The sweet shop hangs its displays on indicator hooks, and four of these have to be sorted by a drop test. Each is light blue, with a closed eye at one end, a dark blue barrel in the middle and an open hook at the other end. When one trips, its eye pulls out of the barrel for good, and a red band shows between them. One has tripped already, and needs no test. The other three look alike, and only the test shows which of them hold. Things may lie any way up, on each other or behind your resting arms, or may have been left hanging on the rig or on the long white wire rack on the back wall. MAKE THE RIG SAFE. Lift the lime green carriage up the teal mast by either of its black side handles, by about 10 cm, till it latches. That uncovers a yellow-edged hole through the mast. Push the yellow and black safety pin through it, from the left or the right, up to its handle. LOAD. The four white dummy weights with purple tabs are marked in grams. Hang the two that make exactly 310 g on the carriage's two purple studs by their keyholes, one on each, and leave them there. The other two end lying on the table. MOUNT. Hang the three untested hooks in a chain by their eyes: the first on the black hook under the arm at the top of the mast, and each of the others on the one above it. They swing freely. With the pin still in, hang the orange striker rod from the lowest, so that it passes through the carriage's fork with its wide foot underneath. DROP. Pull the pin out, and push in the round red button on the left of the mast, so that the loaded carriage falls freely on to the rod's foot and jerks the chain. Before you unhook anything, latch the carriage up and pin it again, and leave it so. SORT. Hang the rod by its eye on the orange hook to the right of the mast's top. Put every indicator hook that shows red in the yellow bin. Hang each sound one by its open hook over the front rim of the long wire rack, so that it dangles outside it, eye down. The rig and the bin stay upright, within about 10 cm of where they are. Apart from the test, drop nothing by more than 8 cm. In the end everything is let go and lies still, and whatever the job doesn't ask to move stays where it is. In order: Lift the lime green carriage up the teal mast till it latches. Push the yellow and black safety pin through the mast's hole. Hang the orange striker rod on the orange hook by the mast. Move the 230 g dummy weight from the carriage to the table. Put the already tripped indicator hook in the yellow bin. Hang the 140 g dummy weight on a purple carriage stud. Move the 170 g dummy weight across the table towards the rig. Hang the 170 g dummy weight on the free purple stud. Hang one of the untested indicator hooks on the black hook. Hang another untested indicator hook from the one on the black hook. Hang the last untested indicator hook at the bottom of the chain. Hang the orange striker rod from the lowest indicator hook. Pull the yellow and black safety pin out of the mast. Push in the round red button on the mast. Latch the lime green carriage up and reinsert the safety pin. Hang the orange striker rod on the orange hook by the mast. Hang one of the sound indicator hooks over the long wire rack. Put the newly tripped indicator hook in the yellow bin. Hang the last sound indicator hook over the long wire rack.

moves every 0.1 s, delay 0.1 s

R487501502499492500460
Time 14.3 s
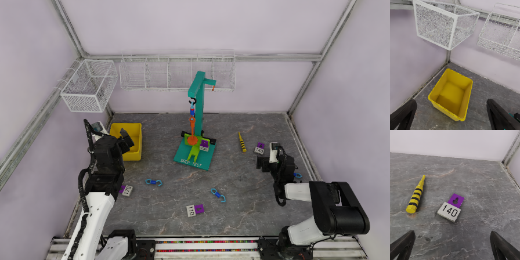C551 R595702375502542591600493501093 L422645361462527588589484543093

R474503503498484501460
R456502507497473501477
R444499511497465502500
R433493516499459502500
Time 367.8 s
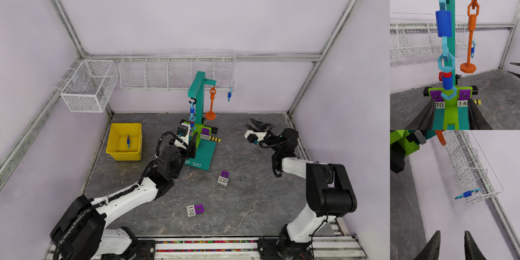C551 R567662392440503580537412531030 L499649369535503594594501465042

R523515464462522516500 L496491502503497499500
R521518461461521516500 L497494502502498499500
R521518459462522516500 L498497502
R521519456462522516500
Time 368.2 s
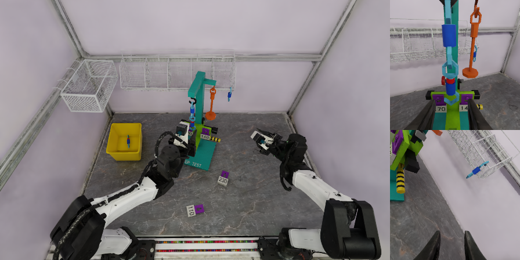C551 R572664378453525585556434550030 L498646370533499594594501467042

R520520453462521516500
R520519451462521516500 L500502500
R520513451464521516500 L500502500
R519503452467521515500
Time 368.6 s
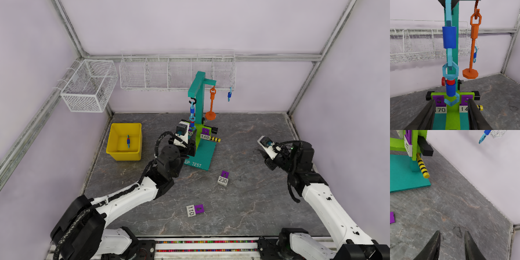C551 R576672361462551577573466559030 L498646370533499594594501467042

R521495456472520514500
R521492459475519513500
R519491468481516511500 L501502499
R516489475486513509500
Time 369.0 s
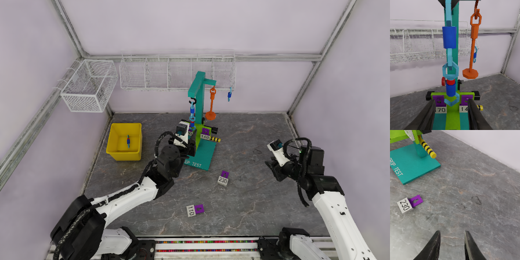C551 R582672347468568566587493549030 L498646370533499594594501467042

R512486487494509507500
R510481496499506504500
R506479503504503502500
R504478508506502501500
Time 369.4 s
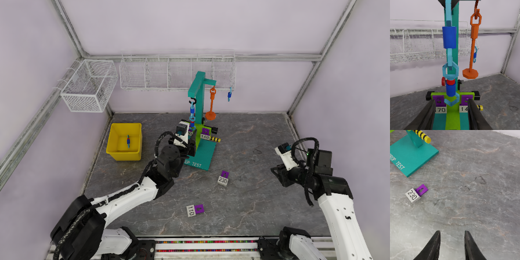C551 R585673341469574560590503543030 L498646370533499594594501467042

R503480510507501500500
R503480511508501500500
R503479512509501500500
R503479513509500499500
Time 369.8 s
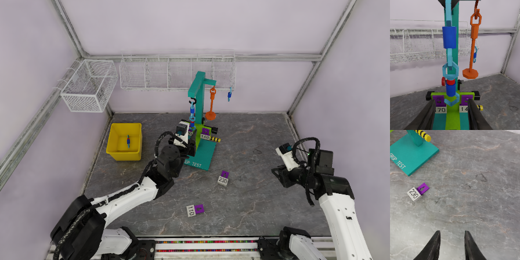C551 R585673341469574560591504542030 L498646370533499594594501467042

R502481512508500499500
R502486510507500499500
R501493506504500500500
R501498503
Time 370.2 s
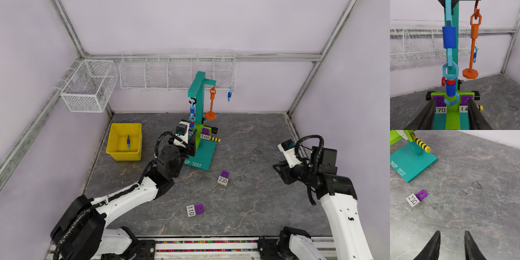C551 R586668343470570565591501542030 L498646370533499594594501467042

hold
hold
hold
hold
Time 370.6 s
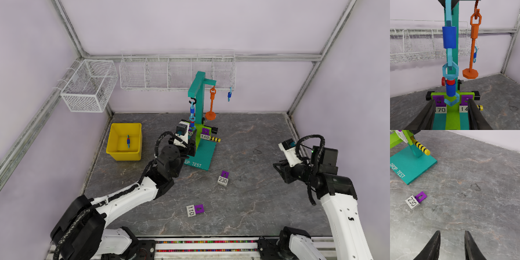C551 R586668344469569565591501542030 L498646370533499594594501467042

L500502508500499501500
L501501514500498502500
L502500514
L502493515
L502486513503499499500
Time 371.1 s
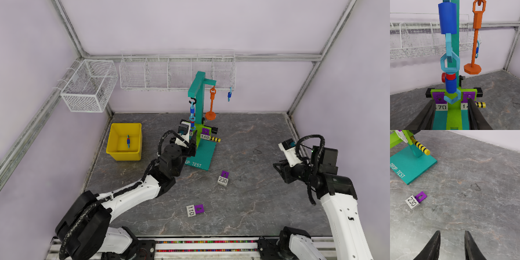C551 R586668344469569565591501542030 L498650373532503595595503468042

L503486513503499499500
L503487510503500499500
L503488509
L503488510503501499500
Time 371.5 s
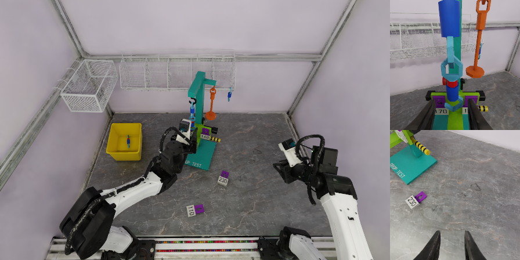C551 R586668344469569565591501542030 L499650376531503595595503469042

L504487512503501499500
L505487511503501499500
L504487508503501499500
L503488505503501499500
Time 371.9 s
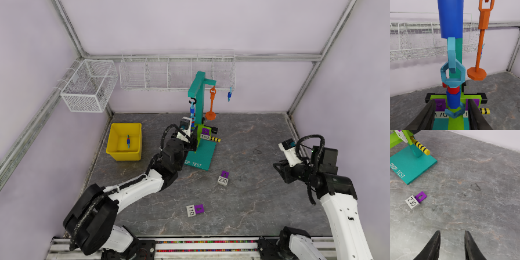C551 R586668344469569565591501542030 L500650378531503595595503469042

L502488504503501499500
L502488503503500499500
L502488503503500499500
L502488503503500499500
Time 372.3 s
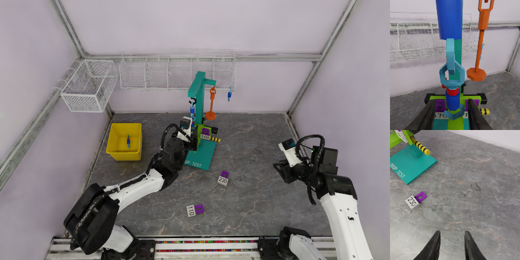C551 R586668344469569565591501542030 L500649378531503595595503469042

L502490503
L501493502
L500496501
hold
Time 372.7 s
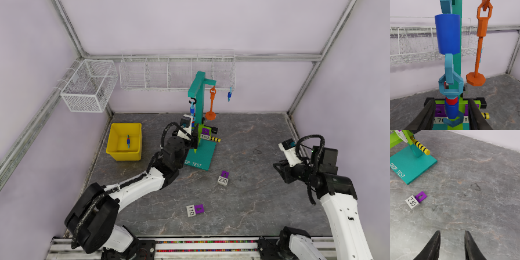C551 R586668344469569565591501542030 L500647379531501595595503469042

hold
hold
L500499500500500500466
L500499500500501500466
L500500500500501500483
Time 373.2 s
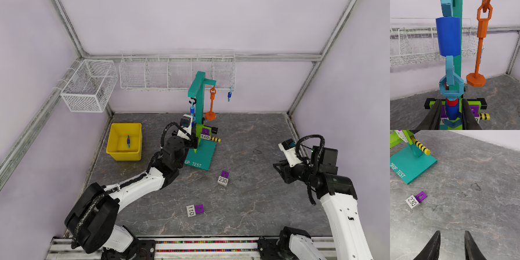C551 R586668344469569565591501542030 L500647379531501595595503469015

L500500500500500500494
L500500499500500500494
L501500499500500500494
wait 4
L500485500512500493490
L500471500524501487490
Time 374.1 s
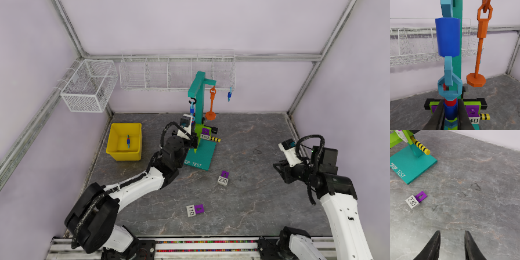C551 R586668344469569565591501542030 L500646379531499595595502469015

L500478502527501487490
L500491502525501490490
L500498502517500495490
L500501503510500498490
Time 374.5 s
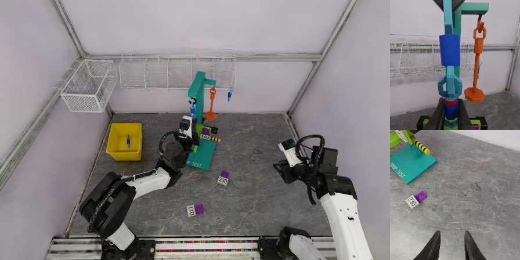C551 R586668344469569565591501542030 L502644382531478593595500469016

L500498501505501499490
L500499503501501500490
L501500504
L502499505
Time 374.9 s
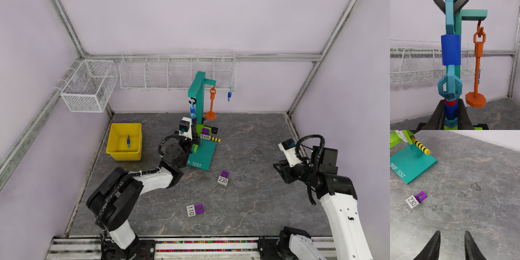C551 R586668344469569565591501542030 L502643383530472591595500469016

L503499506
L503501508
L504501510
L505501512499501502490
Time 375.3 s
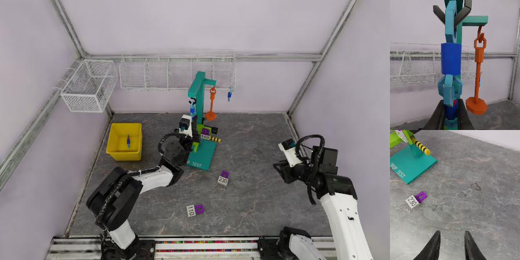C551 R586668344469569565591501542030 L502640384529471591595500469016

L505506512
L505511511
L503512507
L502508504
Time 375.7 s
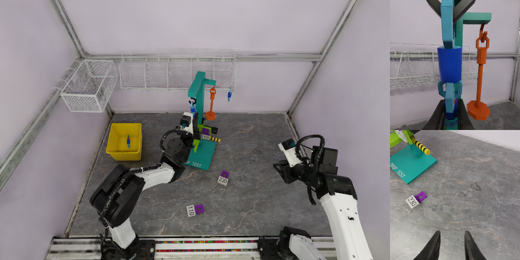C551 R586668344469569565591501542030 L503641387530471591595500469016

L501503502
L501502501
L501503502
L501503501
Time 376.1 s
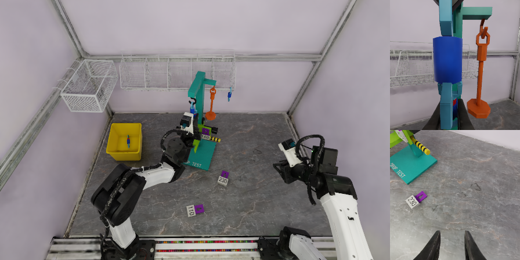C551 R586668344469569565591501542030 L503642387530472591595501469016

L501502501
hold
hold
hold
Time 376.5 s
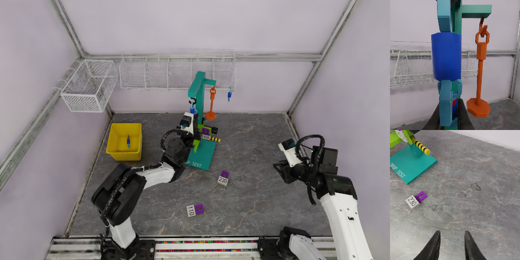C551 R586668344469569565591501542030 L503642388531472591595501468016

L501514499494500501490
L501527497489500502490
L499536492486500503490
L495540487485499504490
L489530475489498502490
L485513465494497499490
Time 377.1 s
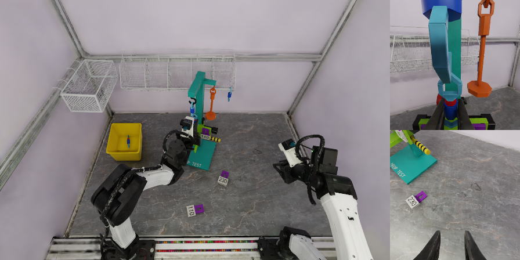C551 R586668344469569565591501542030 L502654386532486594595503468016

L477513464493492500490
L470520468489487501490
L454535478480479504490
L441548485473474507490
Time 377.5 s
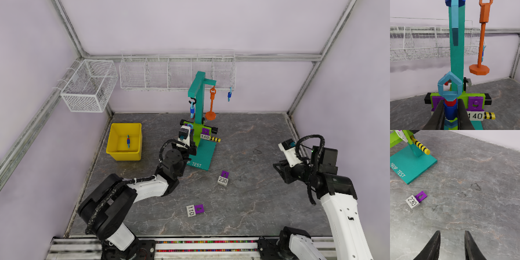C551 R586668344469569565591501542030 L497657377527492596596503473016

L432546492469476507490
L429544496467480506490
L424538501465485504490
L428531503464490501490
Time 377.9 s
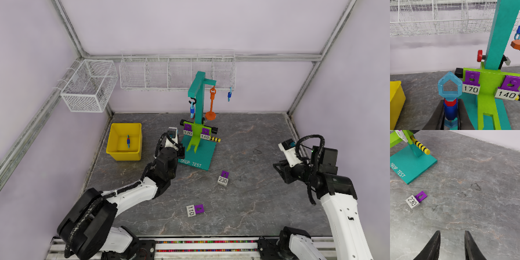C551 R586668344469569565591501542030 L475667377502521598600505497016

L431526506462496499490
L433527505461500497490
L435534504458503496490
L438544503455505495490
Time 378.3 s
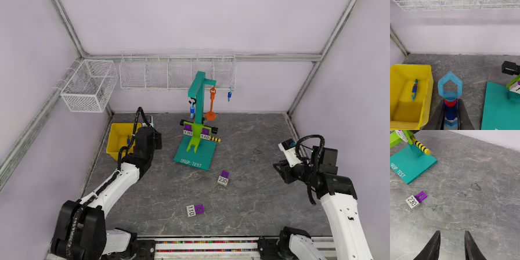C551 R586668344469569565591501542030 L451667384494546589600503505015

L445558499452507496490
L450563495451508496490
L459570491453508496490
L464574490455507496490
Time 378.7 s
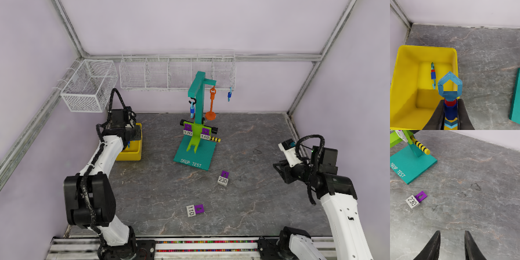C551 R586668344469569565591501542030 L426681393496580559600501505015

L475574490463505497490
L481571492469504498490
L492559492481503499490
L497547496491502499490
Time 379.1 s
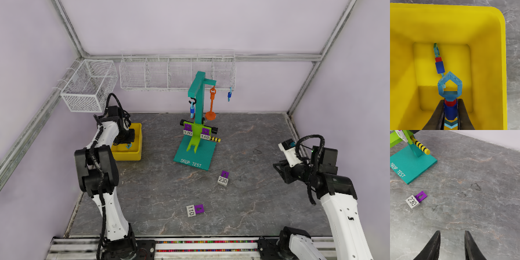C551 R586668344469569565591501542030 L417704395500595532600499502016

L501534491495501500490
L502529489495501500490
L502523488495500500490
L502517489495500499490
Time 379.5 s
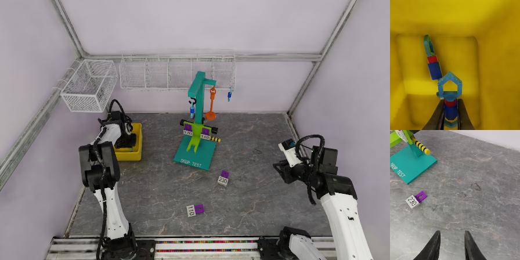C551 R586668344469569565591501542030 L417710394500595530600499502016

L502512489495500500490
L502510490495500500490
L502510489495500500490
L502510489495500500490
L502509489495500500490
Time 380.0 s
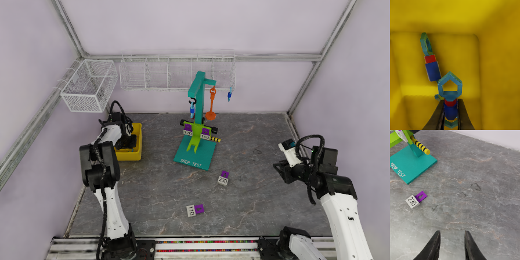C551 R586668344469569565591501542030 L417712394500595530600499502016

L501508491496500500490
L501505494497500500490
L500503496
L500501497
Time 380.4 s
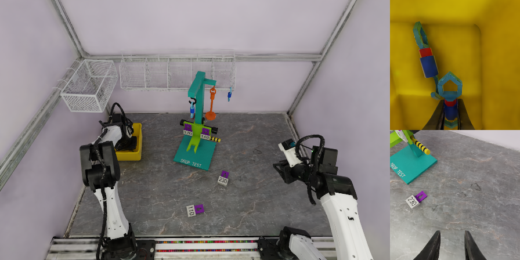C551 R586668344469569565591501542030 L417714392501596527600498502016

hold
hold
hold
hold
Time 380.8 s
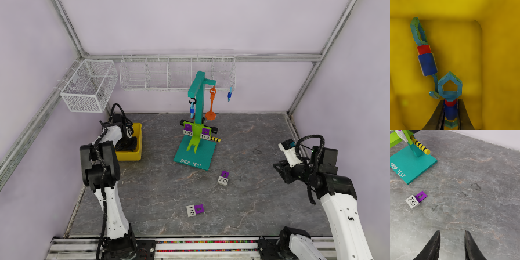C551 R586668344469569565591501542030 L417714392501597526600498502016

hold
L500499501500500500527
L500499501500500500527
L500499501500500500521
hold
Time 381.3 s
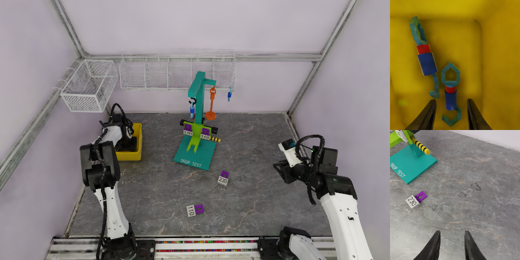C551 R586668344469569565591501542030 L417714391501597526600498502041

hold
L500499502
L500488498499500500500
L501478495498500500500
L499457501504499502500
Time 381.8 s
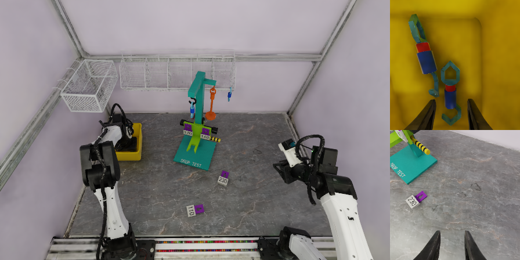C551 R586668344469569565591501542030 L418714391501597524600498502042

L497439508512499505500
L500418504525501508500
L504401500537502510500
L519400488540509506500
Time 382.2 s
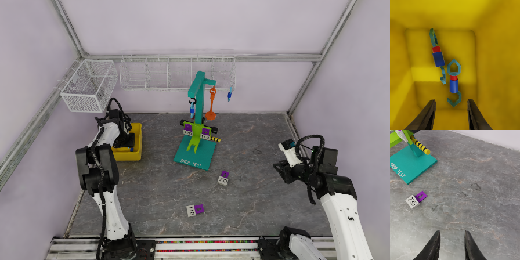C551 R586668344469569565591501542030 L417701390498594533600502502042

L532405487538516501500
L545415490535524496500
L555422489531529491500
L564427489529532487500
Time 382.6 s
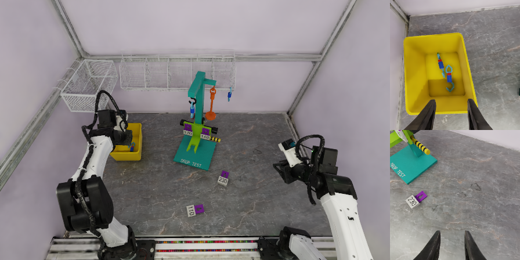C551 R586668344469569565591501542030 L426672382505576565599504487042

L569426489528534484500
L573428490528535482500
L574428489528536481500
L575430489528536481500
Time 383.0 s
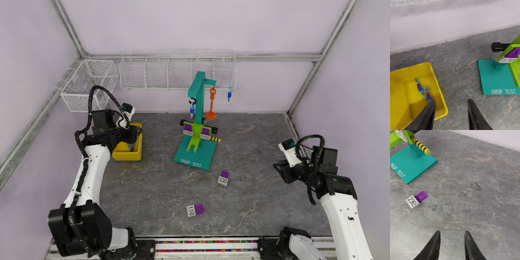C551 R586668344469569565591501542030 L444653379537556574591495459042

L575430488529535480500
L577432487529534479500
L577434485529533479500
L574440485528531481500
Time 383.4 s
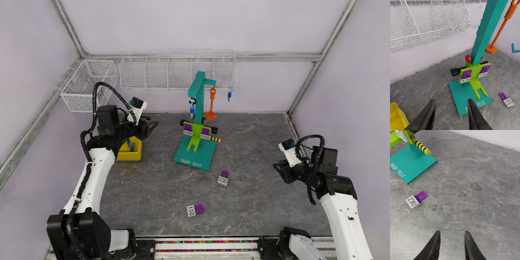C551 R586668344469569565591501542030 L466639378568530567572492431042

L569445485527528482500
L558458488522523486500
L549471491518519489500
L536481493512514492500
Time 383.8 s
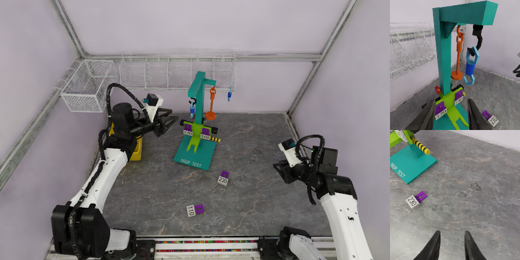C551 R586668344469569565591501542030 L486630376585508552552498415042

L527488493509511494500
L516490493506507496500
L509491493505504497500
L504491493504503498500
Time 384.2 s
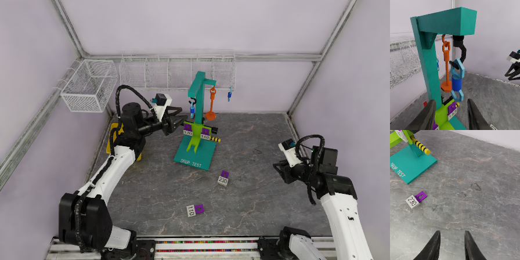C551 R586668344469569565591501542030 L492628375589503546546501411042

L503492494503503498500
L503493494503503498500
L503493494503503498500
L503494495502502498500
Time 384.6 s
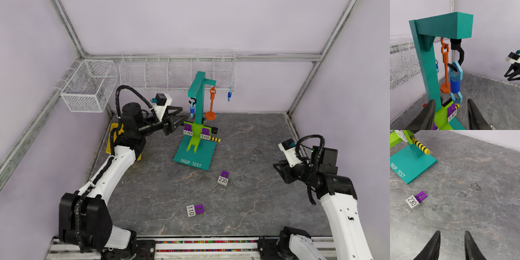C551 R586668344469569565591501542030 L492628375589502545545501411042

L502496495
L501497496
L500497497
L500497498
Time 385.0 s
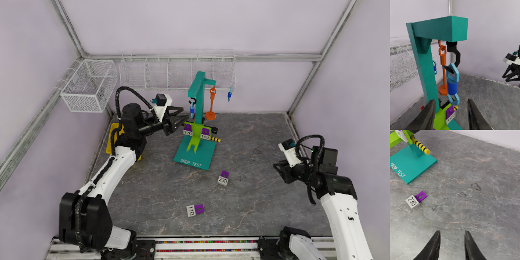C551 R586668344469569565591501542030 L493627374590500544544501410042

L499497498
L499497498
L499498499
L500499499
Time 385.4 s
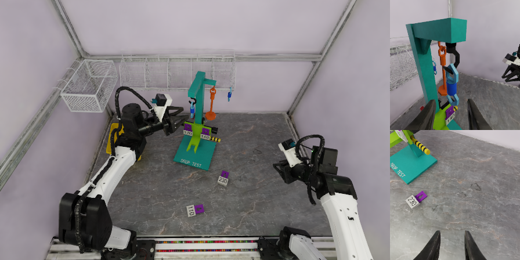C551 R586668344469569565591501542030 L493627374590500544544502410042

hold
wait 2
L506500504501500500500
L510499507
L510499508
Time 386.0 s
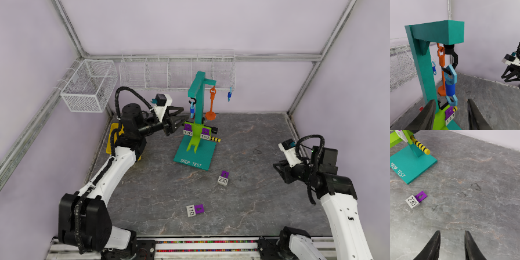C551 R586668344469569565591501542030 L495626373591500542542502409042

L509500512
L508499515
L509497515502498500500
L506497513502498500500
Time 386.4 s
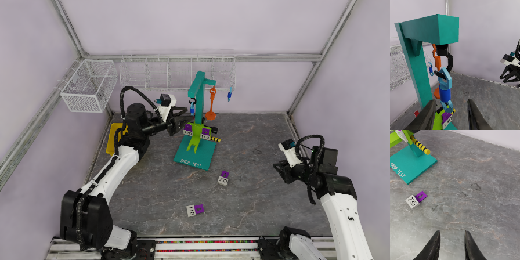C551 R586668344469569565591501542030 L498627374591500542542501409042

L505497512502498500500
L505497513502498500500
L508497513
L507498513
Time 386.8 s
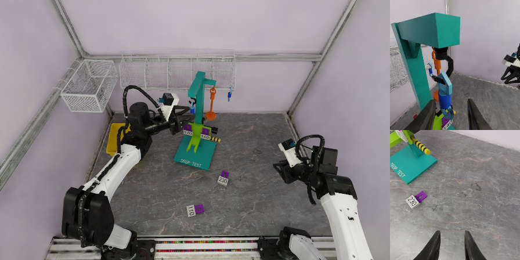C551 R586668344469569565591501542030 L500627375591500542542502409042

L505499511
L502498511
L500497510
L500497510
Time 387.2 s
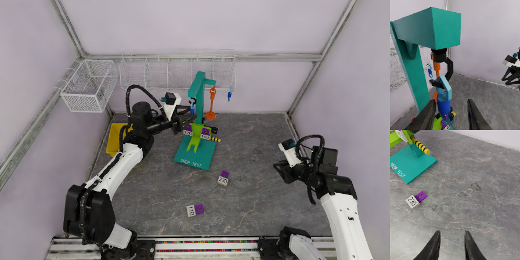C551 R586668344469570565591501542030 L501627376591500542542502409042

L500498509
L501498509
L500499508
L500499505
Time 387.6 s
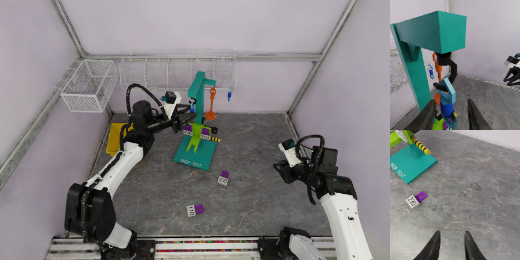C551 R586668344469570565591501542030 L501627377591499542542502409042

L500499502
hold
hold
hold
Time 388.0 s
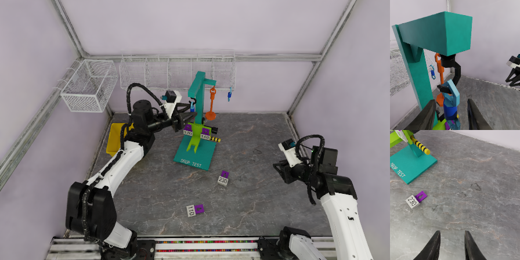C551 R586668344469570565591501542030 L501626378590499543543503410042

L500500500500500500467
L500500500500500500467
L500500500500500500482
L500500500500500500493
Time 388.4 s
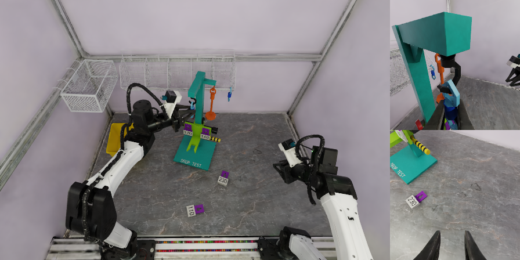C551 R586668344469570565591501542030 L501626378590499543543503410015

L500500500499500500494
L500500500500500500494
hold
hold
